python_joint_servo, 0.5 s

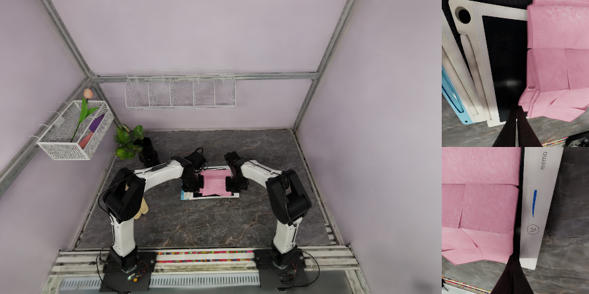R joints 27 105 68 -48 -9 25, 294 -128 29, 0 18 -98, 3 -98 -18, 0. L joints -38 114 80 -49 6 -39, 300 46 29, 1 -18 -98, 3 -98 18, 0. Camera -112 -61 874, 64 -1 -77, -2 -100 0
right.servo_j([0.466, 1.833, 1.186, -0.843, -0.157, 0.438])
right.gripper.move(0.000)
left.servo_j([-0.661, 1.987, 1.399, -0.854, 0.107, -0.675])
left.gripper.move(0.000)

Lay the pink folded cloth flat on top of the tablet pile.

right.servo_j([0.468, 1.811, 1.165, -0.855, -0.169, 0.443])
left.servo_j([-0.662, 1.949, 1.351, -0.845, 0.123, -0.677])
